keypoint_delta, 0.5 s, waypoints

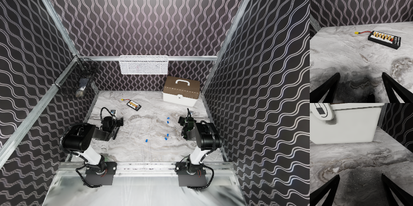R 282 849 515, 21 46 86, 96 6 -26, 93. L -324 841 516, 5 46 89, 100 3 -7, 93. Camera 891, 0 78 63, 100 0 0

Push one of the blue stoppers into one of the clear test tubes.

R472464488532544462452538485 L515476484464509494549512494
